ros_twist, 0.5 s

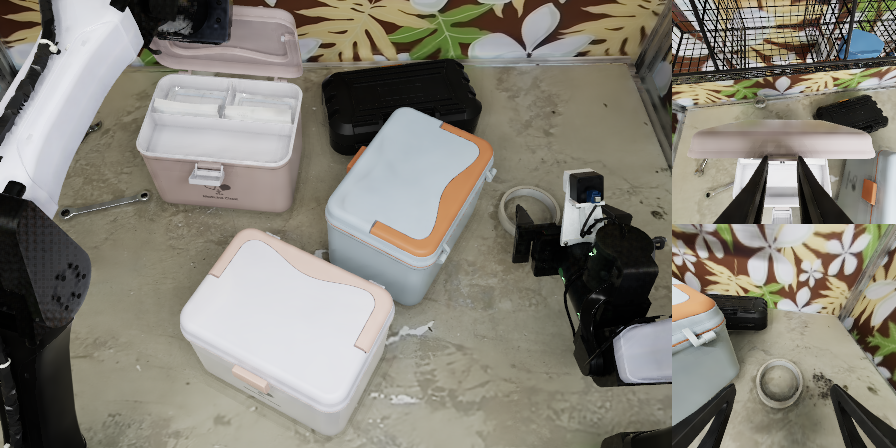R 354 -295 104, 96 0 -29, 3 -99 10, 96. L 528 157 288, 70 -9 -70, -13 -99 0, 30. Camera -98 16 789, 54 -2 -84, -3 -100 0

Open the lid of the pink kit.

right_twist: {linear: {x: 0.000, y: 0.000, z: 0.000}, angular: {x: 0.00, y: 0.00, z: 0.00}}
right_gripper: {position: 0.096}
left_twist: {linear: {x: 0.026, y: -0.004, z: 0.008}, angular: {x: 0.00, y: 0.00, z: 0.00}}
left_gripper: {position: 0.026}
